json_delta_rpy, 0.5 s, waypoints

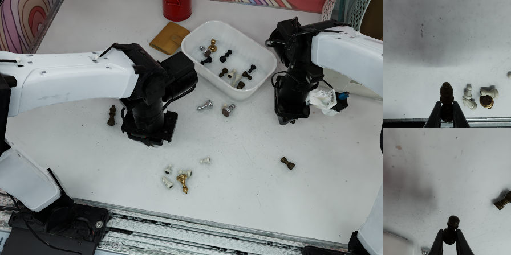R 309 -143 59, -4 -2 -100, -100 -7 4, 15. L 187 140 69, -2 1 -100, -4 -100 -1, 16. Camera -121 3 717, 48 8 -87, 17 -98 1

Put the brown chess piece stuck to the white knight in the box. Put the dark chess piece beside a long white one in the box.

{"right": {"position": {"x": 2.4, "y": 0.6, "z": 13.3}, "rotation": {"roll": 0.5, "pitch": -1.5, "yaw": 0.4}, "grip": 0.00}, "left": {"position": {"x": 1.2, "y": -0.6, "z": 6.3}, "rotation": {"roll": -0.5, "pitch": -0.8, "yaw": 0.0}, "grip": 0.00}}
